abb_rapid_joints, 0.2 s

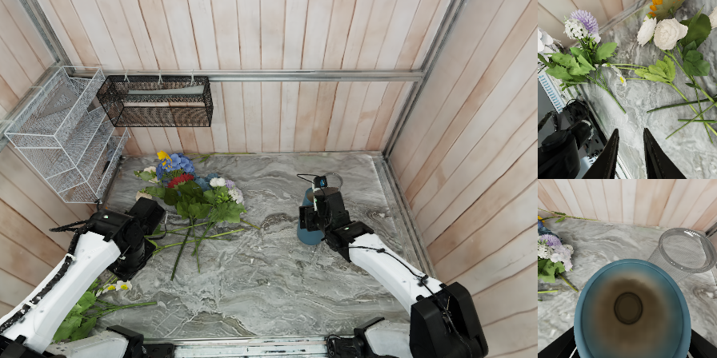R joints 22 74 47 -13 13 8, 359 -201 167, 76 8 -65, 12 -99 2, 80. L joints -19 70 64 -84 -21 -79, 190 303 179, 12 34 -93, 87 -49 -7, 30. Camera -117 -42 901, 63 -2 -77, -3 -100 0
T_ROB_R: MoveAbsJ [22.2,74.3,46.7,-13.1,12.5,8.4], vmax, fine, tool0;
T_ROB_R: g_MoveTo 80.3;
T_ROB_L: MoveAbsJ [-19.3,69.7,63.7,-83.9,-21.0,-78.8], vmax, fine, tool0;
T_ROB_L: g_MoveTo 29.6;

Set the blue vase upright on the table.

T_ROB_R: MoveAbsJ [22.4,72.4,48.2,-12.5,13.0,8.9], vmax, fine, tool0;
T_ROB_R: g_MoveTo 75.3;
T_ROB_L: MoveAbsJ [-17.5,70.0,66.1,-79.6,-15.8,-61.4], vmax, fine, tool0;
